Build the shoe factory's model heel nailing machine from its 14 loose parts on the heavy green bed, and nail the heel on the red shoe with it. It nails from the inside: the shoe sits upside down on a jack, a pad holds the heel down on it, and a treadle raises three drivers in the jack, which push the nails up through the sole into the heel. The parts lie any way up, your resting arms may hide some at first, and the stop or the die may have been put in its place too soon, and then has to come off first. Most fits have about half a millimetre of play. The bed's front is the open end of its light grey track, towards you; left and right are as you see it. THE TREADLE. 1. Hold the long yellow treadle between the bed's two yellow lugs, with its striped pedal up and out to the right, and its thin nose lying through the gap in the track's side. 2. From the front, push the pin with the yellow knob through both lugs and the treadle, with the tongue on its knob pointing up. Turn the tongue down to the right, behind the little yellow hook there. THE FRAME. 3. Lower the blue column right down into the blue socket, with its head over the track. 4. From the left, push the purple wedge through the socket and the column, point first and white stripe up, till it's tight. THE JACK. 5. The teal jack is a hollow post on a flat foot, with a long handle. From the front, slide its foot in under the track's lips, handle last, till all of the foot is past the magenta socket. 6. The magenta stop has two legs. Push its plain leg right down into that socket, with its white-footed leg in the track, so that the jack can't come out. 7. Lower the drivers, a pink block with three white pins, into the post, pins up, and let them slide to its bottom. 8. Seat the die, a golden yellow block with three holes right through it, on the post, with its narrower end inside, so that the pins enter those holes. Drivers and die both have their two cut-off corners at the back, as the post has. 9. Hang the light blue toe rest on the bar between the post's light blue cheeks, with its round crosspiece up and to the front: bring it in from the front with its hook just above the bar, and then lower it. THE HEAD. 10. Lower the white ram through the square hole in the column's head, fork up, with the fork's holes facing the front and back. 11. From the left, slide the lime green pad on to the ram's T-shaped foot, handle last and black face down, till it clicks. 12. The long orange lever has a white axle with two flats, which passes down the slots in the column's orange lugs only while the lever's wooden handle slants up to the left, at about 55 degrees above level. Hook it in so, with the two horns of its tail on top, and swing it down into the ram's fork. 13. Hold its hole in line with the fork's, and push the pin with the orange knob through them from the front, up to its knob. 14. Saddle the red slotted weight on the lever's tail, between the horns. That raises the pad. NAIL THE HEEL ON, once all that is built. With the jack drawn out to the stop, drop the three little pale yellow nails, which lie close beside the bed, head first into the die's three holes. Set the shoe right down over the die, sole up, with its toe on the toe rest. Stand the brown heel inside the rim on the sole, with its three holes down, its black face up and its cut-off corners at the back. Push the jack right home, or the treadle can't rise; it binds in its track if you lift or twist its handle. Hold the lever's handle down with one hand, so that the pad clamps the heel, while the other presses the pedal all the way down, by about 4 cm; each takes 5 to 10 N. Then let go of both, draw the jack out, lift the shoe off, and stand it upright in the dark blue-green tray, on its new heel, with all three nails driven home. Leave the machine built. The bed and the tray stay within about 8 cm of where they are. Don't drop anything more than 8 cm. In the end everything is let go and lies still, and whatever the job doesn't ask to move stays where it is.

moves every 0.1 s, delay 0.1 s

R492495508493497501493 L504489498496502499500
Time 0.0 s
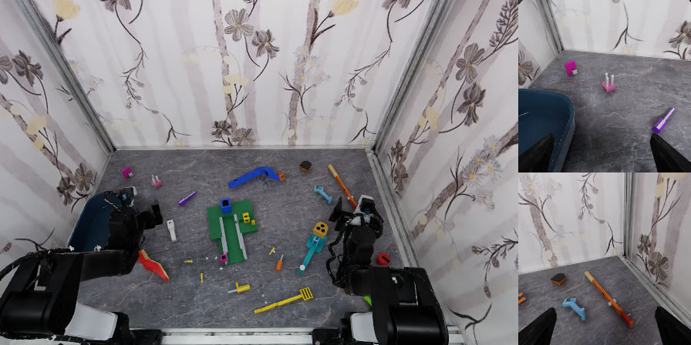C550 R575685372526507596596506473090 L401697381482536592598502518090

R484490515486494502493 L508478496493503499500
R479481521481492502483 L513462499489505498479
R476483521477491502486 L516453502487506498478
R480504513475492502492 L516469500484506498488
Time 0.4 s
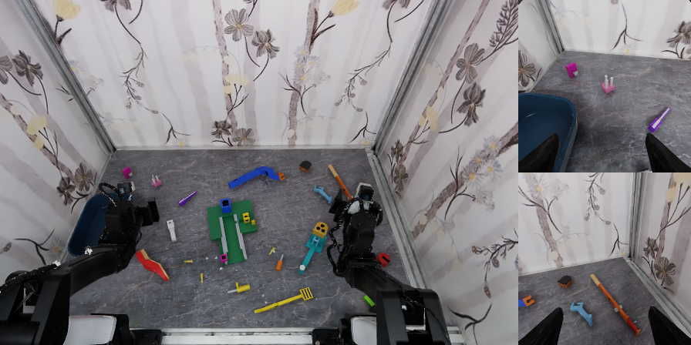C550 R571677377522513597597505477074 L402689381484540590599502517076

R479511506471492502488 L517478490478506497485
R477505501469492502488 L518479483473506497485
R474486498470491503482 L519465478472507497482
R474477492470491503488 L519454474473507497489
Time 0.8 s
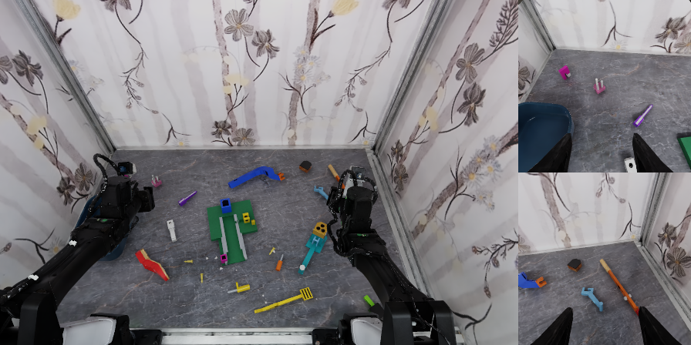C550 R565674382514536592599501484056 L407676383489554583599503511053

R476484482467492502491 L517462468471506497494
R476493475464492501500 L516473464468506498500
R477498470463493501500 L515488472466505498500
R479497467463493501500 L515495480466504499500
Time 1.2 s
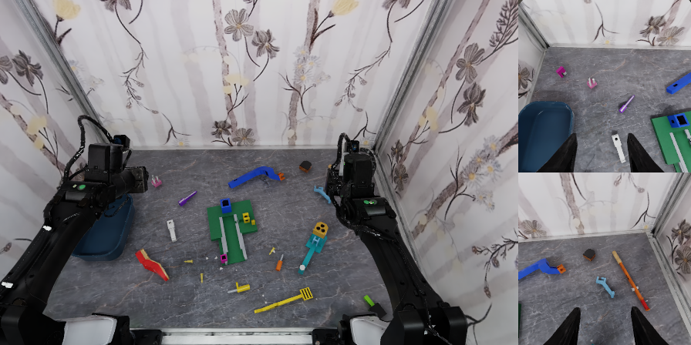C550 R558660381506557582600500493045 L412657380495569572600503504045

R483502472469495500500 L511503484474503499500
R488506477474496500500 L506509482482501499500
R491511481478497500500 L502510479489500499500
R492507486481498500500 L502503486494500499500
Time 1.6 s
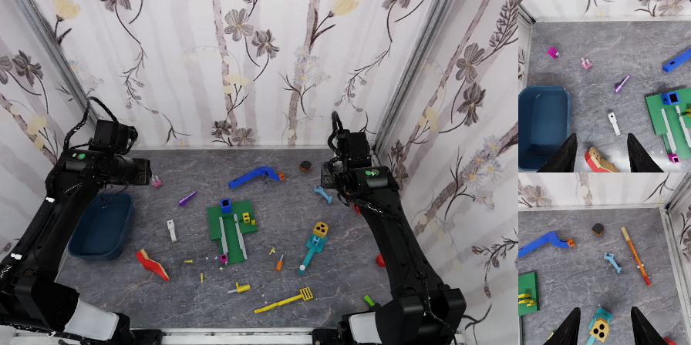C550 R553657377502576565600499498045 L415656378497583555600503500045

R491501490485498500500 L502499491497500499500
R492499492489498500500 L502498494
R494501491492499501500 L502496496
R497502491495500501500 L502495498
